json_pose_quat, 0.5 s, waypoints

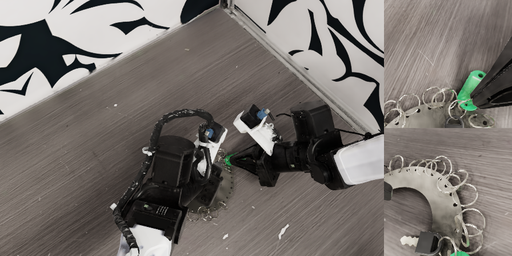R 363 -280 30, 64 53 -55, 43 -85 -31, 2. L 379 -222 61, 27 -74 -61, -94 -34 0, 31. Camera 136 -4 753, 41 -30 -86, -59 -81 0
{"right": {"position": [0.363, -0.280, 0.030], "rotation": [0.242, -0.871, -0.133, -0.407], "gripper": 0.002}, "left": {"position": [0.379, -0.222, 0.061], "rotation": [0.253, 0.736, -0.515, 0.360], "gripper": 0.031}}

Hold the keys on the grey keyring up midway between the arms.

{"right": {"rotation": [0.243, -0.870, -0.134, -0.408], "gripper": 0.000}, "left": {"position": [0.379, -0.233, 0.027], "rotation": [0.256, 0.730, -0.534, 0.340], "gripper": 0.030}}
